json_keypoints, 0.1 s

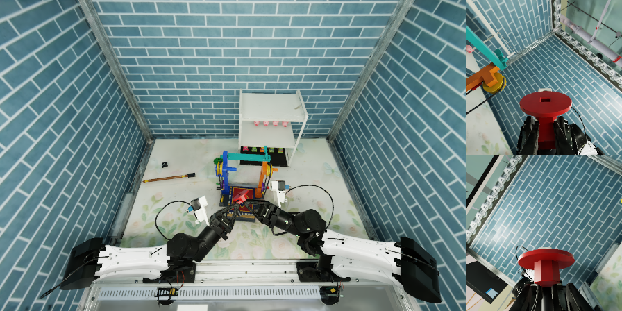R 144 8 325, 31 90 32, 58 9 -81, 36. L 135 45 324, 64 -67 37, -58 -11 81, 14. Camera -122 58 892, 63 -1 -78, -1 -100 0
{"right": {"points": [107.4, -99.9, 286.1, 128.0, 5.0, 347.5, 160.5, 10.2, 301.9]}, "left": {"points": [57.4, 125.5, 279.0, 125.0, 43.5, 337.3, 144.5, 47.1, 309.9]}}

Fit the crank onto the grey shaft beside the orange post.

{"right": {"points": [107.4, -99.9, 286.1, 128.1, 5.0, 347.4, 160.4, 10.2, 302.0]}, "left": {"points": [56.9, 125.1, 280.9, 127.9, 43.5, 333.8, 139.5, 45.6, 317.6]}}
